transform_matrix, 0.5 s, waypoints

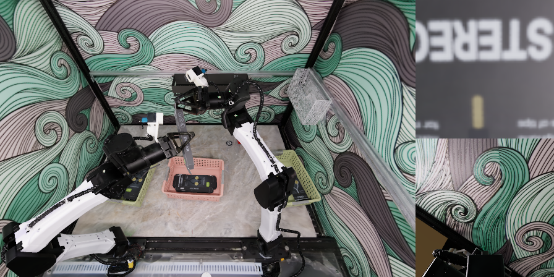R 310 31 536, -26 96 12, 54 25 -81, 58. L 228 -4 469, 50 -86 7, -55 -25 80, 71. Camera -133 -66 883, 65 1 -76, 0 -100 -1
right matrix: 0.804 0.536 -0.257 0.310 0.143 0.246 0.959 0.031 0.577 -0.808 0.121 0.536; gripper: 0.058
left matrix: 0.675 -0.545 0.497 0.228 0.438 -0.247 -0.865 -0.004 0.594 0.801 0.072 0.469; gripper: 0.071

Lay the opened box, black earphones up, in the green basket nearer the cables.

right gripper: 0.052
left matrix: 0.672 -0.547 0.499 0.229 0.432 -0.258 -0.864 -0.006 0.602 0.796 0.063 0.467; gripper: 0.066
